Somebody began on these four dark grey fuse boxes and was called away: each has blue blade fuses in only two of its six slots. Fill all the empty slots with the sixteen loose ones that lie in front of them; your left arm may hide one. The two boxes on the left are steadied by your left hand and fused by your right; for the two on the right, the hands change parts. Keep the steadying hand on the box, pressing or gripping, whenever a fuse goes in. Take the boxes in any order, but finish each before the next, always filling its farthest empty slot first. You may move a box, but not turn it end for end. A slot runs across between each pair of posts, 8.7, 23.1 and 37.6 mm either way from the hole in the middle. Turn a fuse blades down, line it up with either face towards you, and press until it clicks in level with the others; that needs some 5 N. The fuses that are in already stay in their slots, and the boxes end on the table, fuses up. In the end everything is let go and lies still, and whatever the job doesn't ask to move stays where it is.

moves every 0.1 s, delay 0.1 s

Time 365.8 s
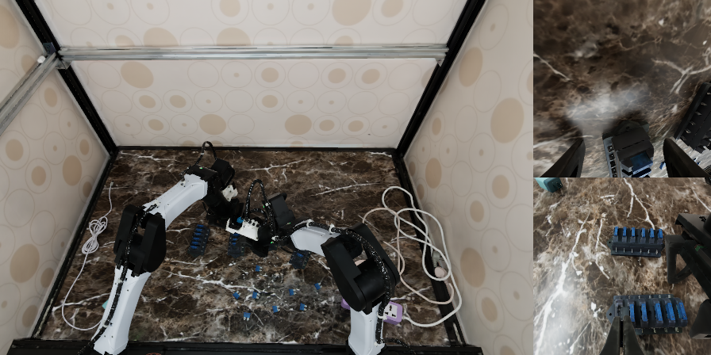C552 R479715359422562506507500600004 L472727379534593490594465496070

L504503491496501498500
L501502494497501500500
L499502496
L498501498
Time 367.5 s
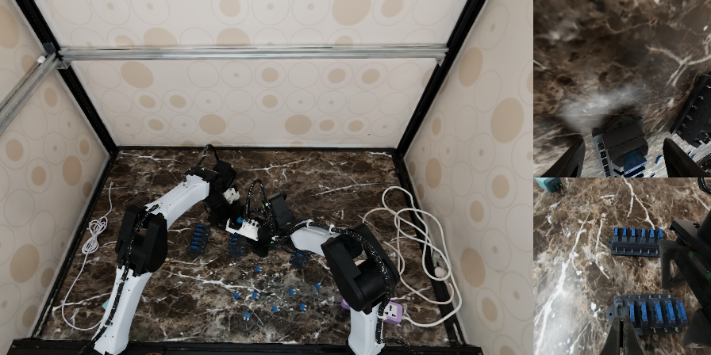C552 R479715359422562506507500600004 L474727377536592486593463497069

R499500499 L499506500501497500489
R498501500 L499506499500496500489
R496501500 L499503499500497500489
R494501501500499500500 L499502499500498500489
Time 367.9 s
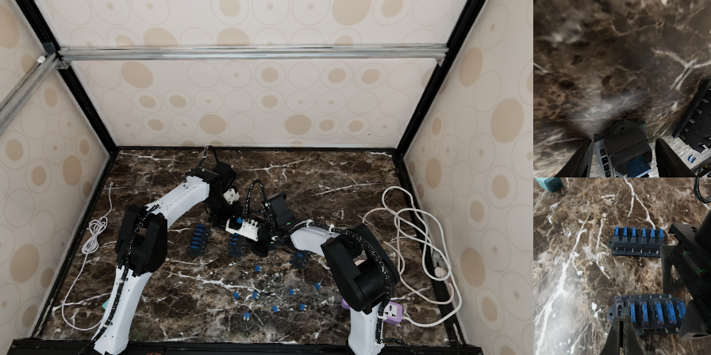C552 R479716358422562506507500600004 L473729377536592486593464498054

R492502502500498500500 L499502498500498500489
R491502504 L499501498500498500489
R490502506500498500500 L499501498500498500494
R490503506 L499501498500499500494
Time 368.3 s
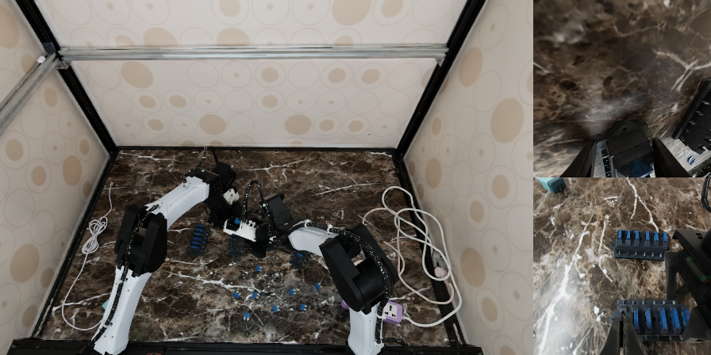C552 R477715358422562504506500600004 L474729377536592487593463499050

R491503505 L499501498500500500494
R493504505499499499500 L499501498500500500504
R495503505 L499501498
R497503505 L499501498
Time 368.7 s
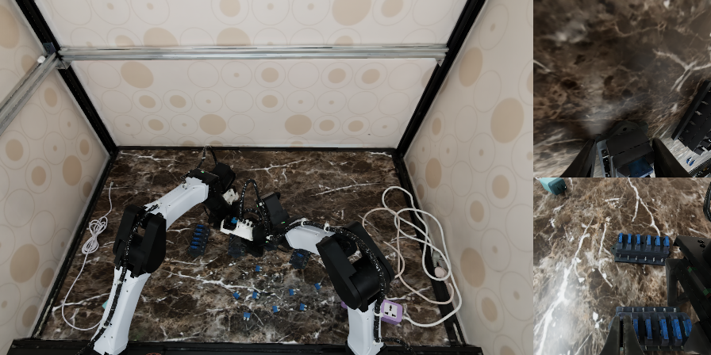C552 R475715358422562503504500600004 L474729377537592488593463499050

R498503504 L499501498
R498504504 L499501498
R498503504 L499501498
R498503503
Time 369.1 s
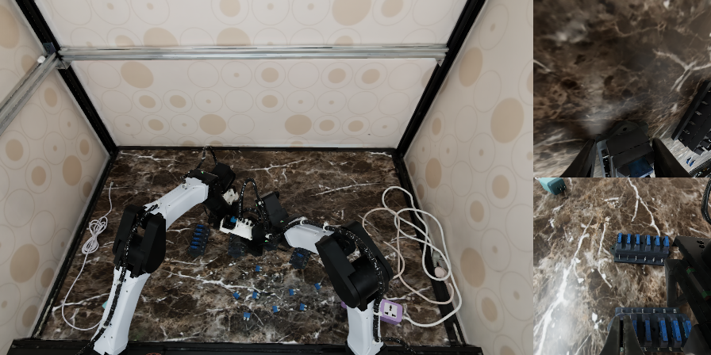C552 R474716359422563503504501600004 L474729377537592488593463499050

R499502502
hold
hold
hold
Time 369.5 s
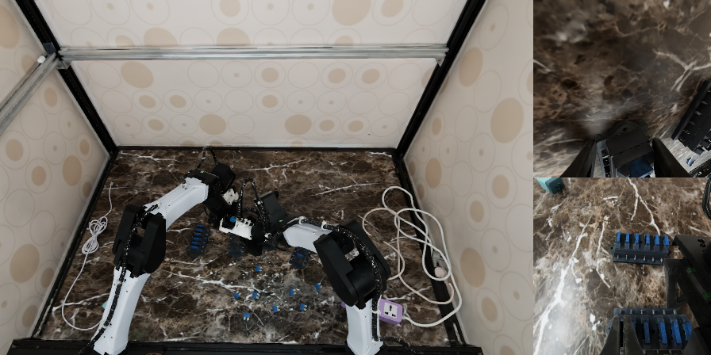C552 R474716359422563502504502600004 L474729377537592488593463499050

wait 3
R501505499
R503510498498500499500
R503515498497500498500
R504518497497500498500
R506519495496501496500
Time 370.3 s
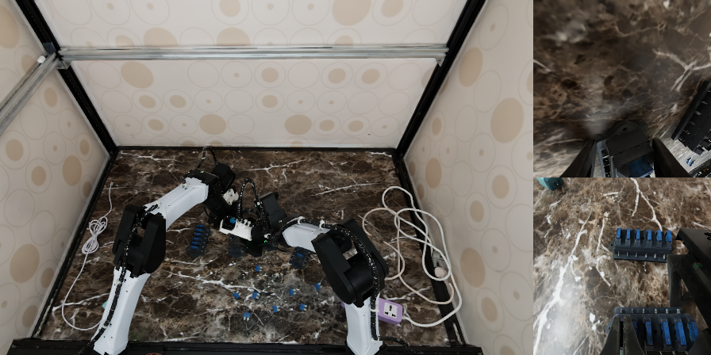C552 R474719359423564501504503600004 L474729377537592488593463499050

R508519494496501495500
R510517494496502495500
R512519493495502494500
R506509497498501497500
R501500500501500501500
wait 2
R502501500
R502501499
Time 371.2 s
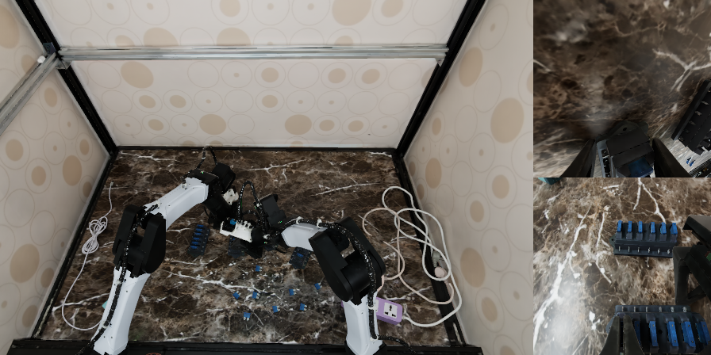C552 R474721359424564500504505600004 L474729377537592488593463499050

R502501499
R501502498
R501501498
R501501498
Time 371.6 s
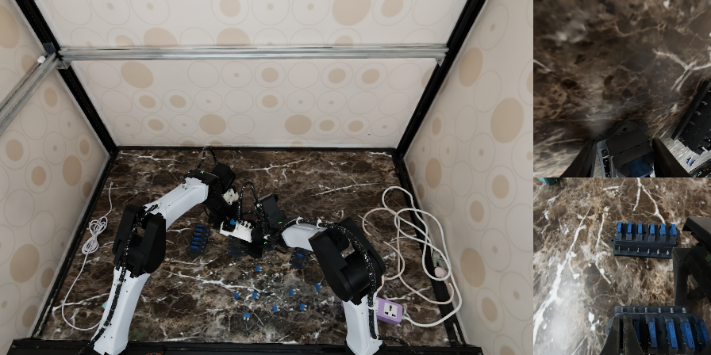C552 R474721359423564501504504600004 L474729377537592488593463499050

R501501498
R502501498
R502501498
R502501498
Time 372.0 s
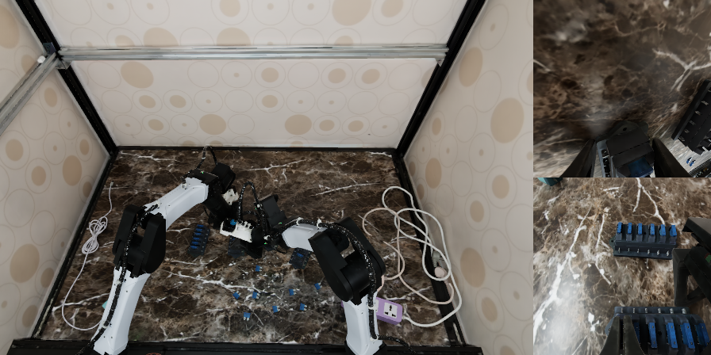C552 R474721359423564501504504600004 L474729377537592488593463499050

R501501498
R519533481489503488500
R537566465479506476500
R552583459476508468500
R566599454473511459500
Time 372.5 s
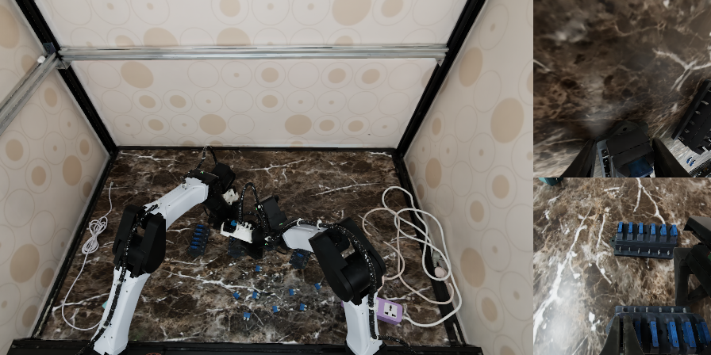C552 R474721358422563501504503600004 L474729377537592488593463499050

R577607435465509454500
R586615418459508448500
R584613426462509449500
R582612434465510450500
R583609430464509451500
R583609425462508450500
R582608426463509450500
R582609428463509450500
R555576454475507466500
R527544480486505482500
R511523492493503491500
R496499504500500501500
R498503503
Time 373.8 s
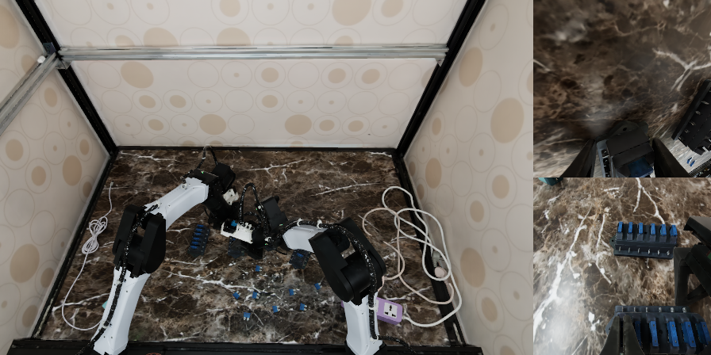C552 R475721358422563501504503600004 L474729377537592488593463499050

R500505503
R500506503
R500506503
R500506503
R500506503
R500506502
R500506503
R500506502
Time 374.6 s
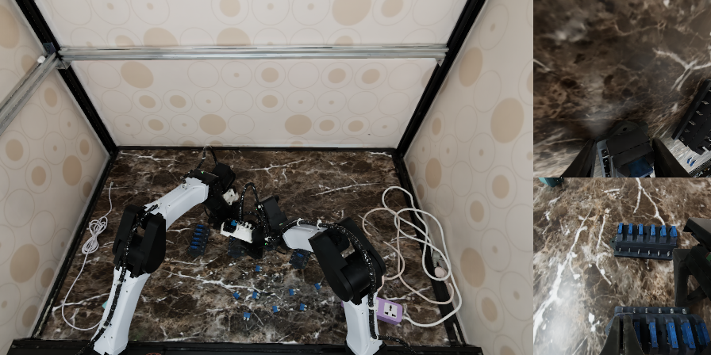C552 R474721358422562501504503600004 L473729377537592488593463499050

R501506502
R502506502
R502506502
R502505502
R525543477488505483500
R548581452475507468500
R569601442470510457500
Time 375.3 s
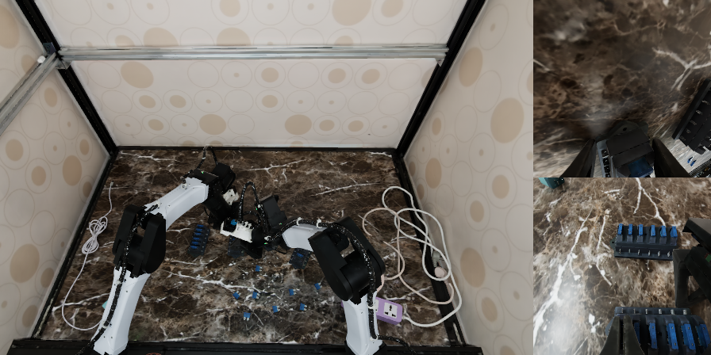C552 R474721358422562500504505600004 L473729377537592488593463499050

R589619432467512447500
R602625410459510440500
R616629387451507434500
R614626397455508435500
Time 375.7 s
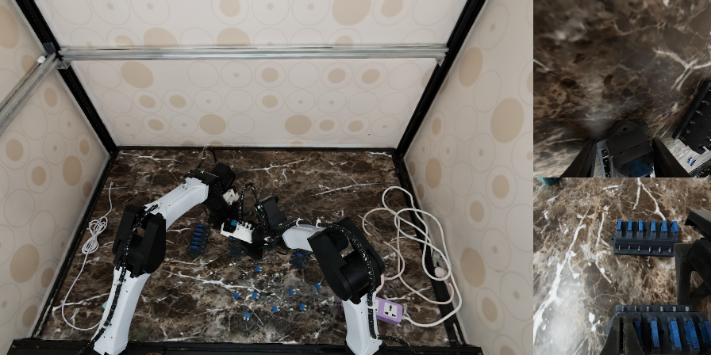C552 R474722358423563501505505600004 L473729377537592488593463499050

R612625407459510436500
R612624401457509436500
R613624395454508436500
R613624397455508436500
R613624399456508436500
R594606417463508446500
R574589435471507457500
R555571453478506467500
R537555470485506477500
R516528487494503489500
R495496504504500502500
R497499502
R498501501
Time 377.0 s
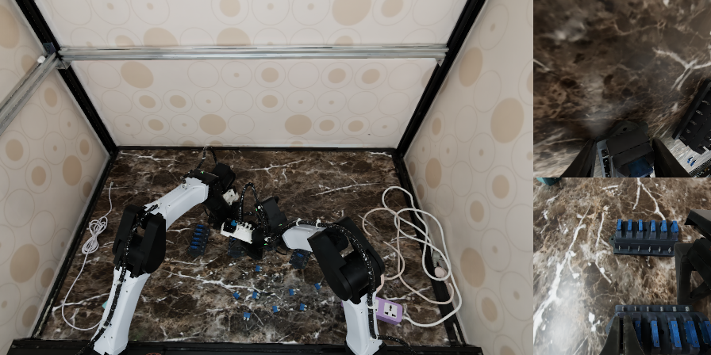C552 R474722358422563501505505600004 L473729377537592488593463499050

R499502501
R499502501
R499502501
R499502501
R499502501
R499502501
R499502501
R499502501
R499502501
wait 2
R499501501502500499514
R499501501502501499506
hold
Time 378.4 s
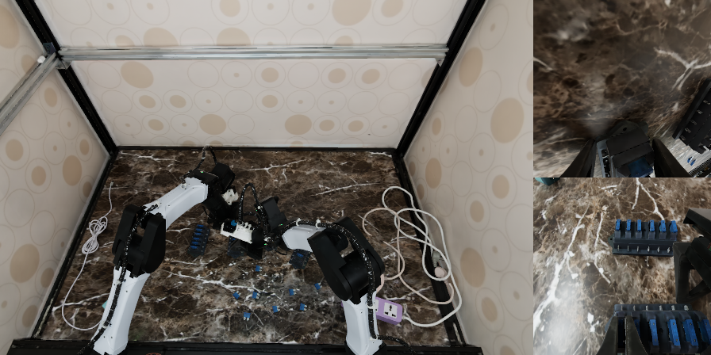C552 R474722358423563501505505600010 L473729377537592488593463499050

R502501502
R502500501
R502500500
R502500500
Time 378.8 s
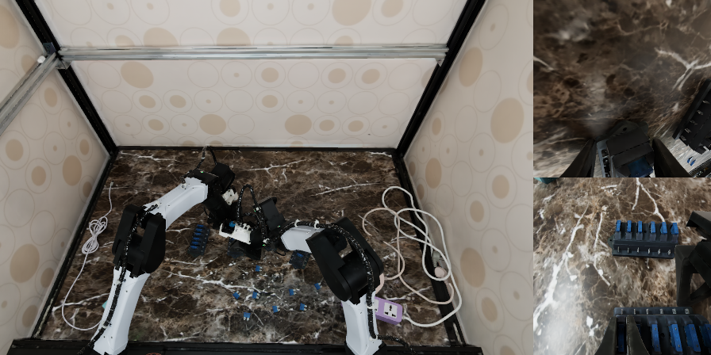C552 R473723358423564502506503600010 L473729377537592488593463499050

R502498500
R502497500
R501492501501500501500
R501486502502500502500
R505480500504500502500
R509474499505500503500
R522469495506500504500
R532465492506499505500
R539462489506498506500 L501501502
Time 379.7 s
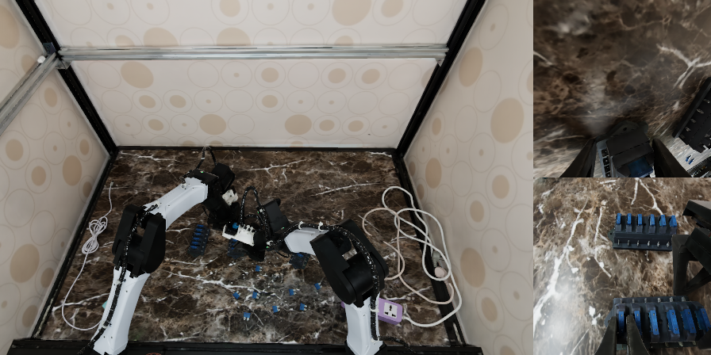C552 R478722357424565505508502600010 L473729376537592487593463501050

R538461487506496508500 L501501504
R528466485505494508500 L501501504
R519471484504493508500 L501501504
R506474487503492508500 L501501504
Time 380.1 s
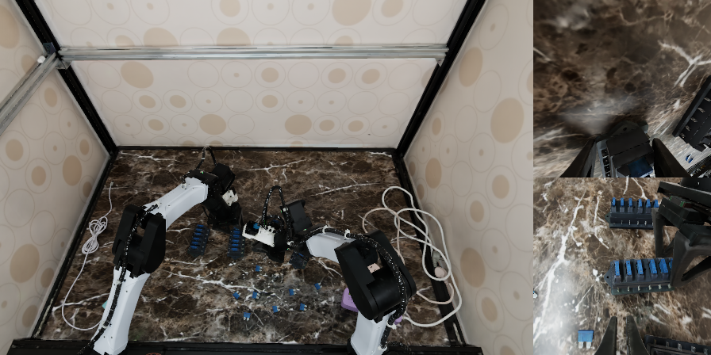C552 R492718356424565511512498599010 L473729376537592486593463501050

R499475489502493508500 L501500504
R495475492502494508500 L501500504
R494475492502494508500 L501501504
R494475493502494507500 L501500504
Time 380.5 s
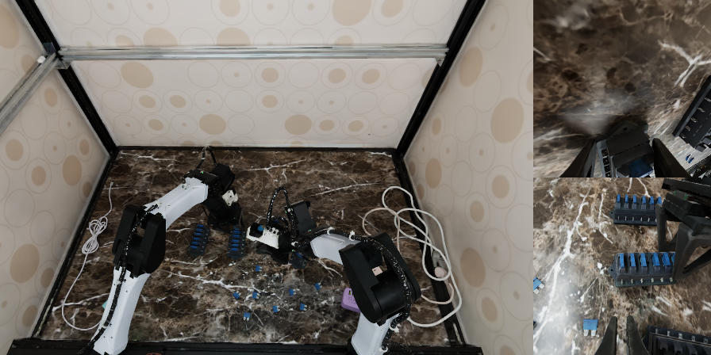C552 R494718355424564510510497599010 L473729376537592486593463501050

R494475493502494507500 L501500504
R495477494502495507500 L501500504
R495483497501497506500 L502500504
R497491499500498504500 L502500504
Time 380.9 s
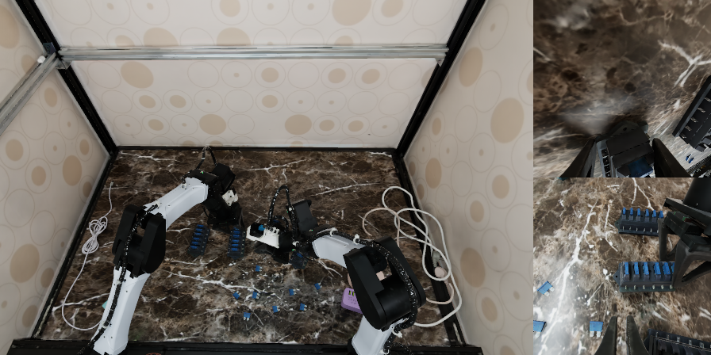C552 R493714353421561508507496600010 L473729376537592486593463501050

R498497500 L502500504
L502500504
R499499502 L501500504
R500500502 L502500504
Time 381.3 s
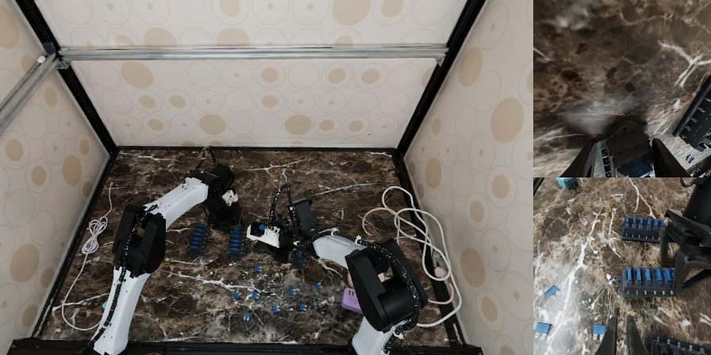C552 R492712353419559506505497600010 L473729376537592486593463501050

R500500502 L502500504
R500500502 L501500504
R500500502 L501500504
L502500504
L502500504
L502500504
L502500504
R500501501500500499524 L502500504502500500516
R500501501500500499524 L502500504502500500516
R500501501500500499513 L501500504501500500511
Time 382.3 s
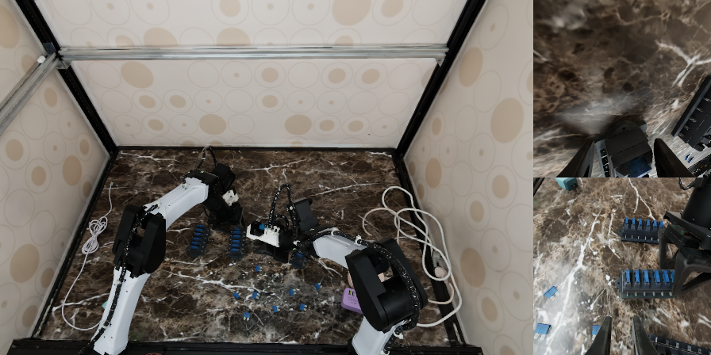C552 R492712353419559507505496600026 L474728375537592486593463500058

R501503500 L496503504
R501503499 L496503504
R501503500 L496503504
R500503498500500498500 L495499505
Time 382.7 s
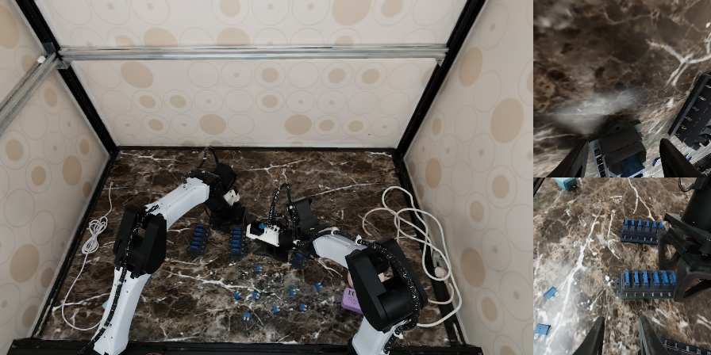C552 R492711353419559507505496600033 L475728375537592486593462499064

R499504497501499497500 L493494505
R495505491502495491500 L490485506
R492506485504491485500 L487475507
R488509475506485477500 L485463509
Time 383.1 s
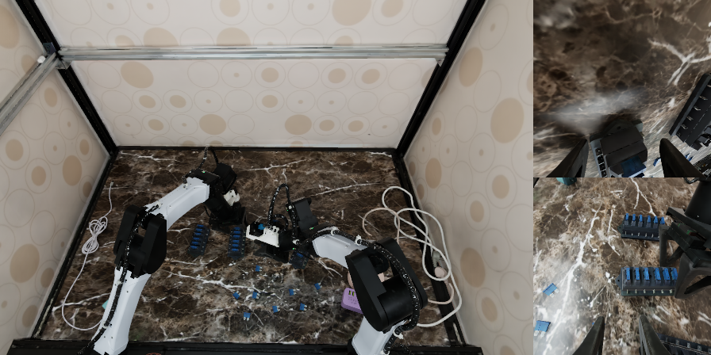C552 R492712353422562506504495600033 L474728375536592485593464499064

R488513468508480470500 L486451511502499498500
R491518463509476465500 L486444513504499497500
R494521462510474461500 L484445511503499497500
R499525462511471459500 L489450505505503493500
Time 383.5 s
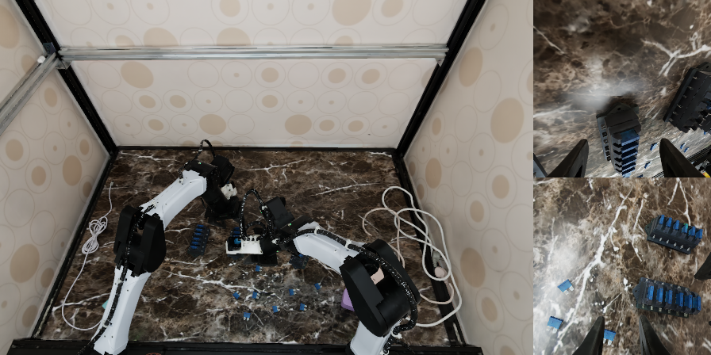C552 R484711345438579499480486597033 L471720377534593485594465499064

R503526462512469458500 L495453500507507488500
R506524465513468459500 L508459491512515478500
R508522467513467460500 L520452487519521468500
R511521475511472466500 L534443490530527458500
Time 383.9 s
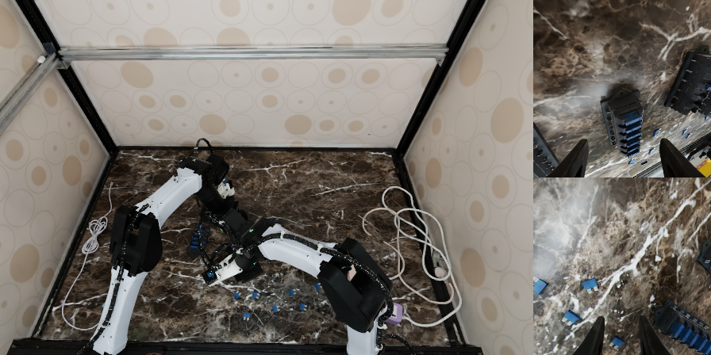C552 R476715334470595496445486582033 L469719372537591480592461492064

R514520482509478472500 L544436497538531450500
R518519490506487480500 L549436500543533447500
R517518496503493486500 L550438500545535446500
R513516498502496491500 L546440499544532450500
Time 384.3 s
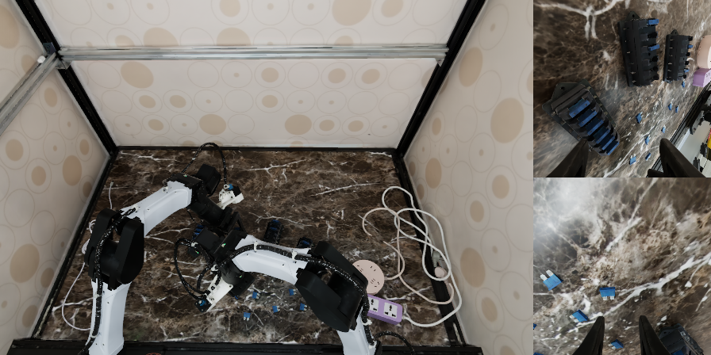C552 R475719329492600501426493567033 L477715365563576483566437460064

R511517497500497493500 L543438498542529453500
R510516497500498495500 L533438502535521462500
R510516496499499495500 L524438506529515469500
R510515495499499495500 L515441509523509476500
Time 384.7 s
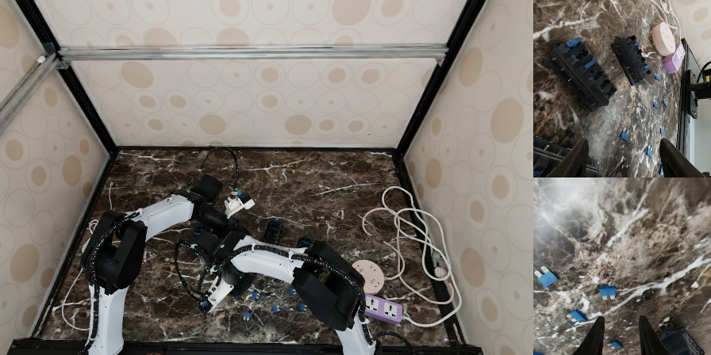C552 R476721329494600503425494566033 L486714361580558482533433433064

R509513495499499495500 L510446508518506481500
R510512495499499495500 L507449506514505485500
R510512495499499495500 L506452506512504487500
R510512494499499495500 L505453506511503488500
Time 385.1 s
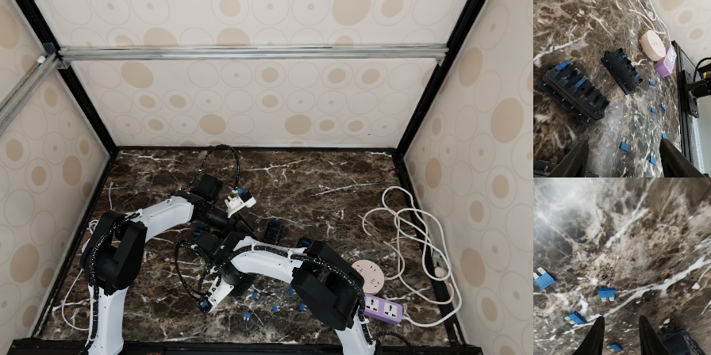C552 R476722329494600503425494566033 L488711362583553483525437427064

R510512494499499495500 L505453506511503488500
R509510495499499495500 L504456506510503489500
R505505497499499497500 L503465506508502491500
R503501498 L502478505505501494500
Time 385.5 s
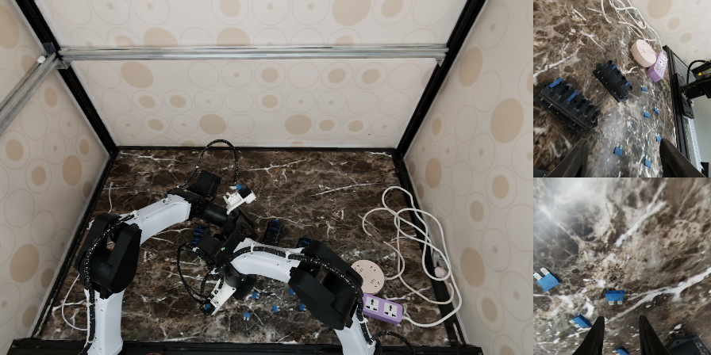C552 R478725329498600502425497566033 L489703362587547484519440422064

R502500498 L501493502
R502500498
R502499498 L499503501
R501499498 L499504501
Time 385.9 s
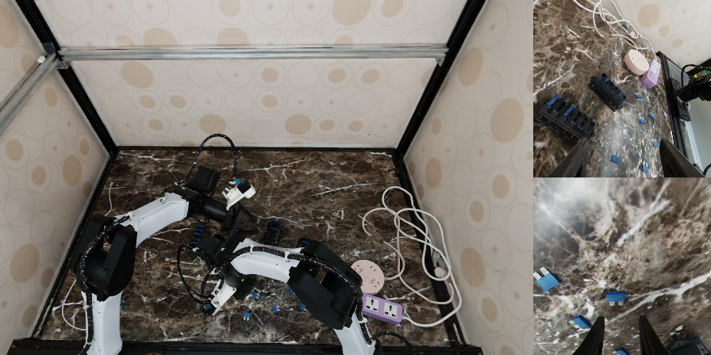C552 R478725329498600502424497565033 L490699363589544485515442420064

R501499499 L499504501
L499504501
L499504501
L499503501
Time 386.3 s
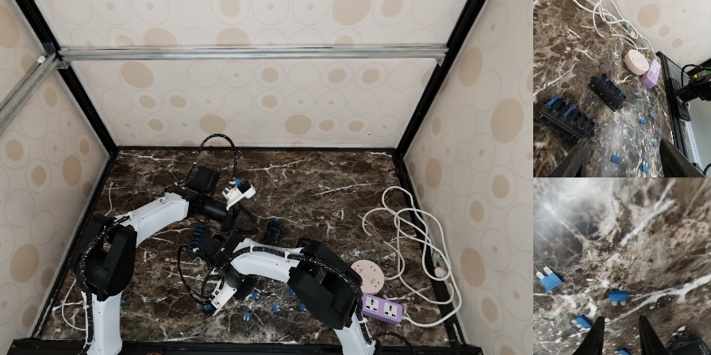C552 R478725328499600502424498565033 L490699363589544485515442420064

L499504500
L499503501
L499503501
R498500500500501500500 L499503501
R497500500500502500500 L499503500
R496501499500503500500 L499503500
R495502500499504500500 L499503500
R495503501500504500500 L499503500
R495502502500504500500 L499503500
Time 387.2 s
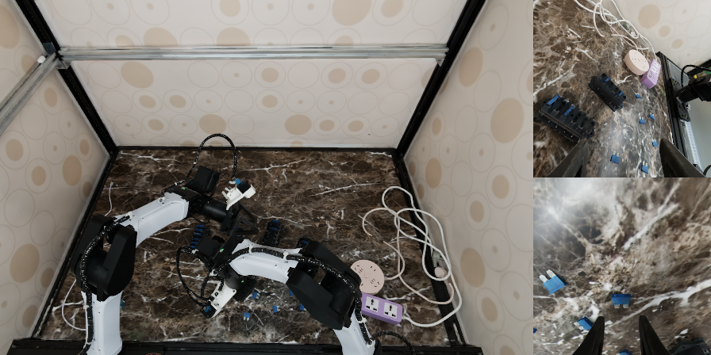C552 R478725328500600501425499566033 L490699363589544485515442420064

R496501502500503501500 L499503500
R496499502 L499503500
R496499502 L500503500
R496499502 L500503500
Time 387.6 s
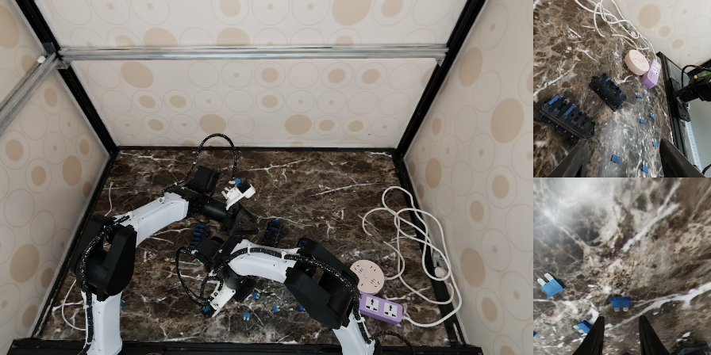C552 R478726327501600501425500566033 L490699363589544485515442420064

R496499502 L500503499
R496499502 L500502499
R497499502 L500502499
R498500502 L500502499
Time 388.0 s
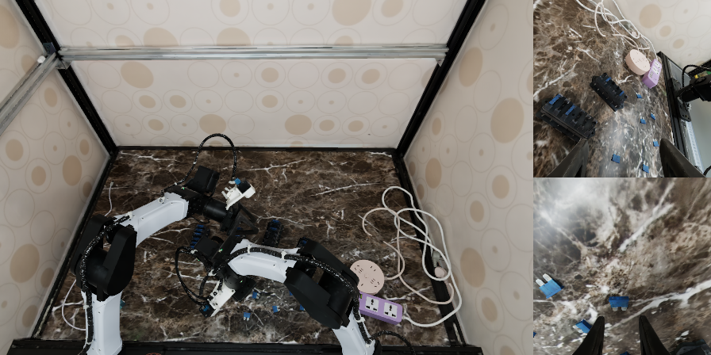C552 R478726328500600501426500567033 L490699363588544485516442420064

L500502499
L500502499
hold
L500502499
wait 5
R500503499500499499500 L500501500500500500494
R501505500499499498500 L500501500500500500494
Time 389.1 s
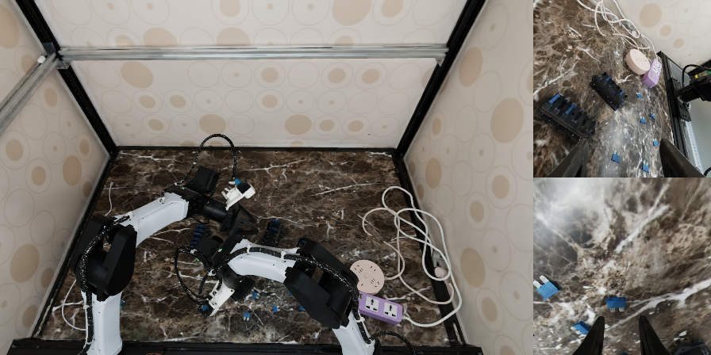C552 R477726328500600501426499568033 L490699363588544485516442420063

R503510499498499497500 L500500500500500500489
R506513498498500496500 L500500500500500500489
R507513496498499496500 L500499500500500500489
R507511496498499496500 L500499500500500500489
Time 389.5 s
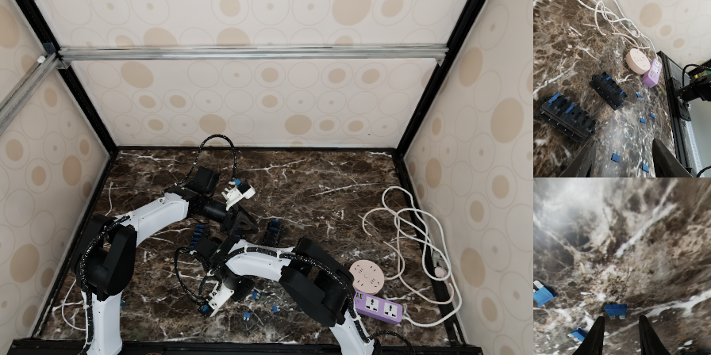C552 R477729328502600500426502568033 L490700363588544485516442420048

R506508496498499497500 L500499500500500500489
R506506497499499497500 L500499500500500500489
R506505497 L500499500500500500489
R506505497 L501499500500500500489
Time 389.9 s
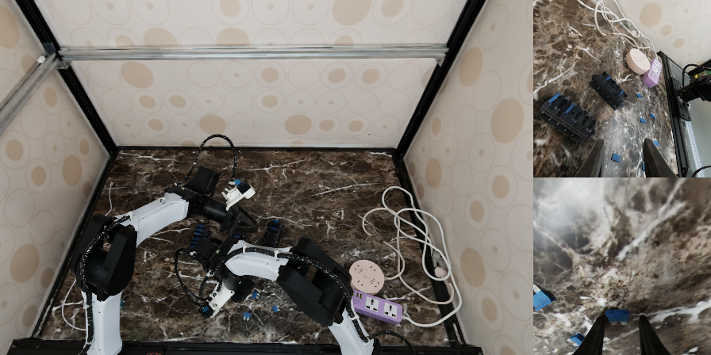C552 R478730328503600499426503568033 L490700363588544485516442420032

R506505497 L501499500500500500489
R506505497 L500499500500500500489
R506505497 L500499500500500500491
R506505498 L500499500500500500495
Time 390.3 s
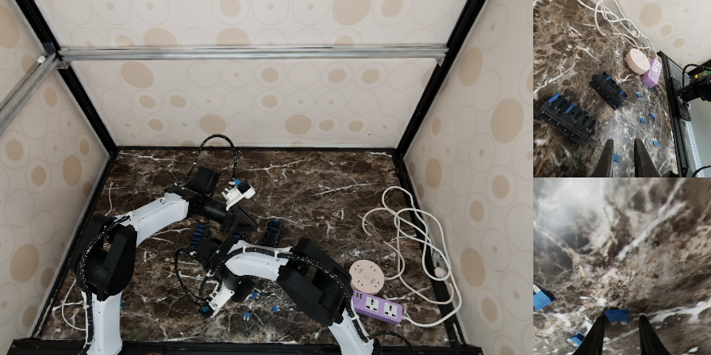C552 R478730328503600499426503568033 L490700363588544485516442420016

R506505498
R506505498
R506505497
R505505497
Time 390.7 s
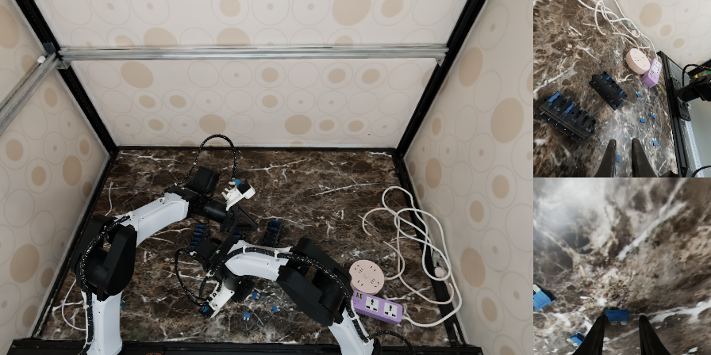C552 R478730328503600499426503567033 L490700363588544485516442420014

R505505497
R506505498499500498494
R506505498499500498494
R506505497499500497489
R507504496498500497489
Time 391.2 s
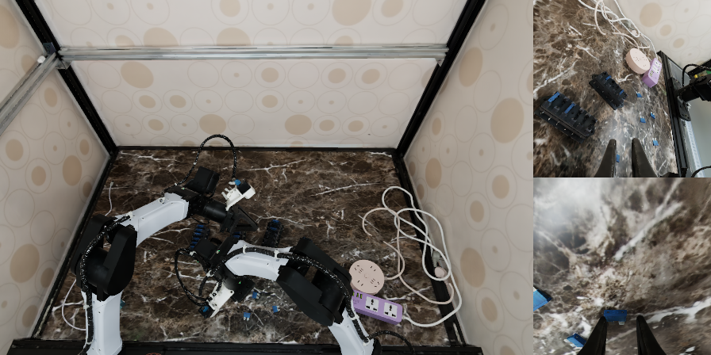C552 R477730328502600500426502567026 L490700363588544485516441420014

R507504496498500497489
R507504496498501497490
R507504495498500497491
R507505496498500497492
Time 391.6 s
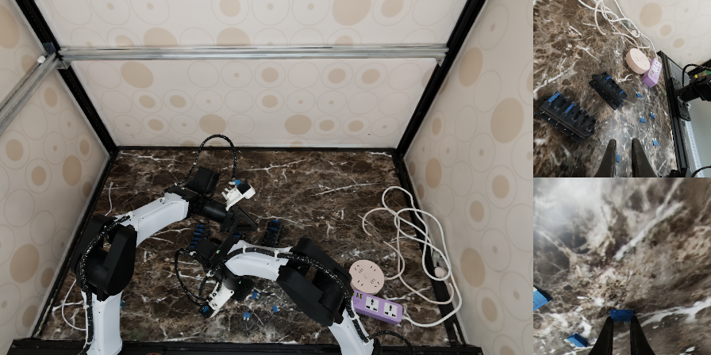C552 R477730328502600500426502567016 L490700363588544485516441420014

R507505496498501497495
R507504496498501497504
R507502496498500497500
R507501496498500497500
